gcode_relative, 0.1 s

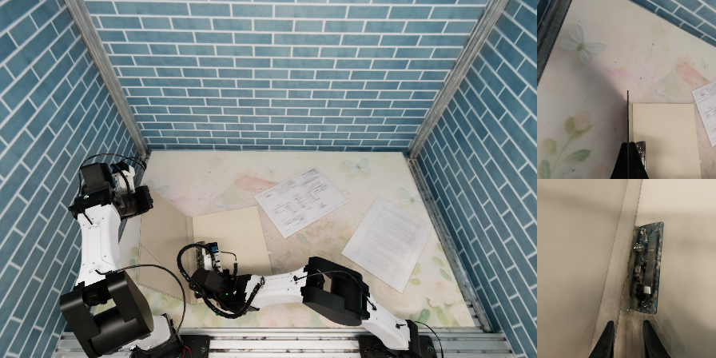R 204 249 23, 57 55 -61, 37 -84 -40, 24. L 348 394 204, 63 -15 -76, 20 -92 35, 3. Camera -130 55 896, 63 -1 -78, 0 -100 1

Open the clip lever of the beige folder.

T1 G91 G1 X1.0 Y0.6 Z-0.8 A0.0 B0.0 C0.0 S23.6
T2 G91 G1 X0.1 Y-0.2 Z-0.4 A0.0 B0.0 C0.0 S0.0
